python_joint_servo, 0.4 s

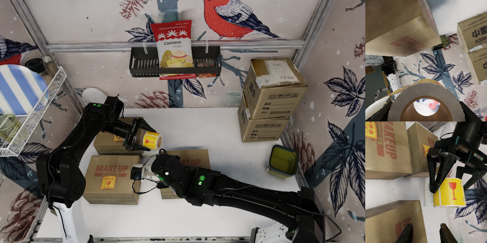R joints 66 81 69 -24 28 -43, 247 36 271, 72 46 -52, 64 -17 75, 30. L joints -12 114 108 -76 62 -78, 360 75 248, -13 -87 -47, 91 -30 30, 67. Camera -116 -43 909, 65 -2 -76, -4 -100 -1
right.servo_j([1.144, 1.414, 1.205, -0.411, 0.491, -0.759])
right.gripper.move(0.030)
left.servo_j([-0.215, 1.998, 1.885, -1.330, 1.074, -1.362])
left.gripper.move(0.067)

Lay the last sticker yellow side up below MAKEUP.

right.servo_j([1.079, 1.519, 1.187, -0.258, 0.424, -0.816])
right.gripper.move(0.029)
left.gripper.move(0.055)
